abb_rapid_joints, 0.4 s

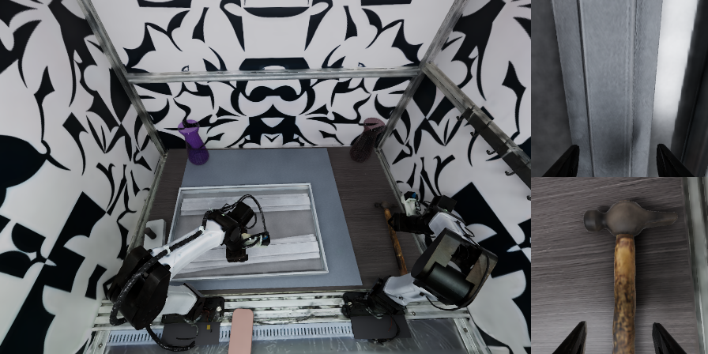R joints -41 84 48 -36 -20 -31, 267 -463 64, 44 5 -89, -10 -99 -10, 52. L joints -36 80 48 -51 6 51, 177 147 56, 0 -16 -99, -100 -4 0, 61. Camera -101 72 880, 60 -2 -80, -3 -100 0
T_ROB_R: MoveAbsJ [-41.5,84.5,48.4,-35.8,-19.9,-30.8], vmax, fine, tool0;
T_ROB_R: g_MoveTo 52.0;
T_ROB_L: MoveAbsJ [-36.5,80.1,47.8,-50.8,6.1,50.7], vmax, fine, tool0;
T_ROB_L: g_MoveTo 61.3;

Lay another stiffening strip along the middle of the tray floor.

T_ROB_R: g_MoveTo 52.5;
T_ROB_L: MoveAbsJ [-36.4,82.4,45.1,-44.7,6.4,50.8], vmax, fine, tool0;
T_ROB_L: g_MoveTo 61.7;
